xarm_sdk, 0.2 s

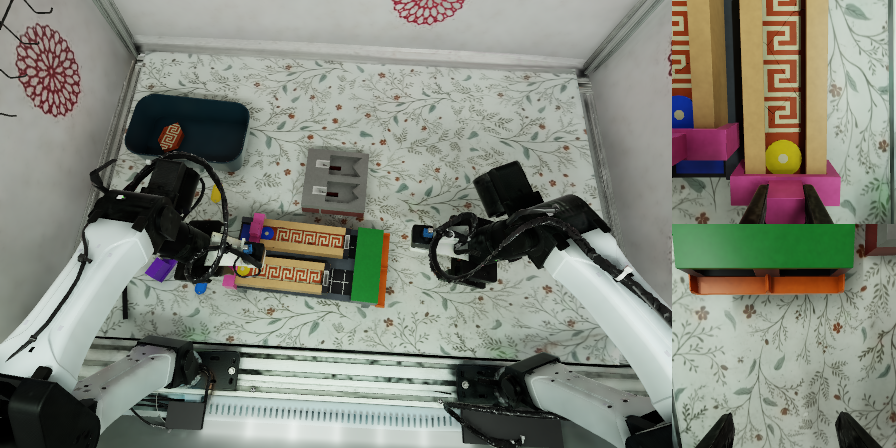R 210 -163 131, 3 33 -94, 100 -7 0, 67. L 183 229 108, -3 -35 -94, -100 7 1, 22. Camera 25 37 800, 34 0 -94, 5 -100 2
right.set_servo_cartesian([210.0, -163.5, 131.5, 179.8, -19.3, 85.9])
right.set_gripper_position(614)
left.set_servo_cartesian([183.2, 229.2, 107.9, 179.6, -20.3, -94.1])
left.set_gripper_position(199)

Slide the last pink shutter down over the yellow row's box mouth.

right.set_servo_cartesian([209.9, -163.2, 131.6, 179.8, -19.4, 86.0])
right.set_gripper_position(607)
left.set_servo_cartesian([184.0, 231.2, 106.3, 179.8, -19.5, -94.0])
left.set_gripper_position(52)
